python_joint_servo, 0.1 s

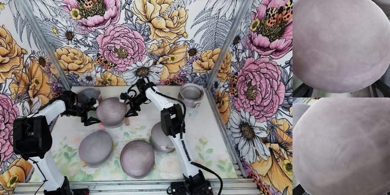R joints 23 144 133 -65 -52 -69, 432 26 123, -17 78 -60, 98 19 -4, 93. L joints 3 112 82 -50 51 74, 400 193 126, 16 -77 -62, -97 -23 3, 93. Camera -121 -67 862, 66 -4 -75, -6 -100 0
right.servo_j([0.405, 2.513, 2.324, -1.137, -0.908, -1.210])
right.gripper.move(0.093)
left.servo_j([0.056, 1.954, 1.434, -0.868, 0.895, 1.292])
left.gripper.move(0.093)

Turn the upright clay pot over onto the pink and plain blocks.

right.servo_j([0.444, 2.561, 2.422, -1.175, -1.016, -1.210])
left.servo_j([0.030, 2.032, 1.468, -0.859, 1.041, 1.329])
